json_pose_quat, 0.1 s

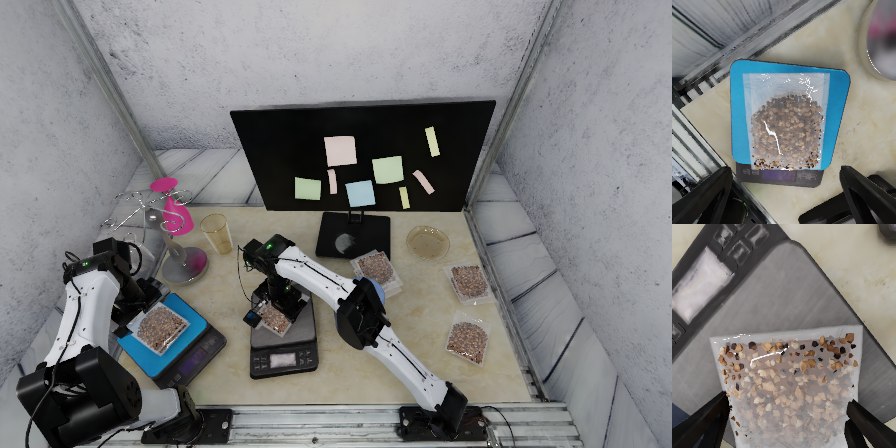R 268 105 69, -15 9 -98, 58 81 -1, 86. L 219 430 154, 9 17 -98, 86 -50 0, 87. Camera -132 -55 882, 66 0 -75, -1 -100 -1
{"right": {"position": [0.268, 0.105, 0.069], "rotation": [0.087, -0.306, -0.948, -0.021], "gripper": 0.086}, "left": {"position": [0.219, 0.430, 0.154], "rotation": [0.049, -0.863, -0.496, -0.082], "gripper": 0.087}}

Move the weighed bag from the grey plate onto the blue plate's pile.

{"right": {"position": [0.264, 0.069, 0.154], "rotation": [0.063, -0.490, -0.868, -0.050], "gripper": 0.087}, "left": {"rotation": [0.048, -0.864, -0.495, -0.081]}}
